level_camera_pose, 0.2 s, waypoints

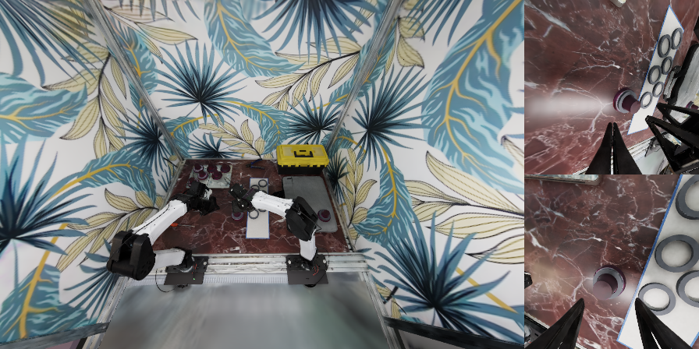R -116 800 378, -31 92 23, 93 24 28, 65. L -241 787 370, 44 86 25, 84 -49 24, 0. Camera 888, 1 79 62, 100 -2 0
R471700344469592523593524528065 L440697342544586525584451524000

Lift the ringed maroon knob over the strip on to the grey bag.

R469702344485593534597507524082 L431695347544587523585451521000
